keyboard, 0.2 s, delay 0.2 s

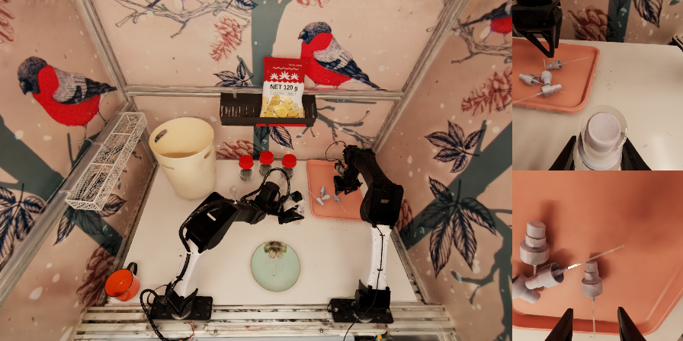R 418 849 614, 0 100 -2, 99 0 10, 40. L 202 819 486, 92 39 6, 7 0 -100, 35. Camera 916, 2 75 66, 100 -3 0

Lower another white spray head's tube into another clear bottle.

L> a6 r28 s2 x22
